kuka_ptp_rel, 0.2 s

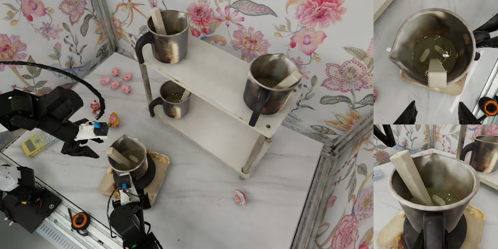R joints 68 68 18 33 23 8, 191 -15 147, 69 67 -27, 69 -72 -2, 18. L joints -35 69 69 -63 14 24, 208 115 214, 22 -44 -87, -88 -47 1, 50. Camera 51 -301 880, 47 28 -84, 51 -86 0

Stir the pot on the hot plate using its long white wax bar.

R: PTP_REL {A1 0.09, A2 0.19, A3 -0.20, A4 0.28, A5 0.08, A6 0.03}
R: GRIP(0.0)
L: PTP_REL {A1 -0.46, A2 0.49, A3 0.10, A4 0.21, A5 -0.59, A6 -0.13}
L: GRIP(49.8)
